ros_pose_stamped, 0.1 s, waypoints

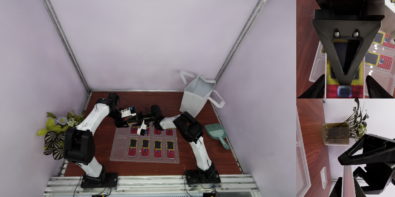R 313 141 152, -18 98 -2, 3 2 100, 12. L 309 161 155, 6 -48 -87, -98 -17 3, 66. Camera -127 56 903, 65 -5 -76, -4 -100 3
right_pose: {position: {x: 0.3135, y: 0.1410, z: 0.1524}, orientation: {x: 0.052, y: -0.711, z: -0.697, w: 0.072}}
right_gripper: {position: 0.0119}
left_pose: {position: {x: 0.3091, y: 0.1607, z: 0.1550}, orientation: {x: 0.743, y: -0.620, z: 0.184, w: 0.172}}
left_gripper: {position: 0.0655}

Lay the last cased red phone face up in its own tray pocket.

right_pose: {position: {x: 0.3134, y: 0.1400, z: 0.1520}, orientation: {x: 0.052, y: -0.712, z: -0.697, w: 0.071}}
right_gripper: {position: 0.0000}
left_pose: {position: {x: 0.3107, y: 0.1622, z: 0.1615}, orientation: {x: 0.744, y: -0.620, z: 0.189, w: 0.163}}
left_gripper: {position: 0.0662}
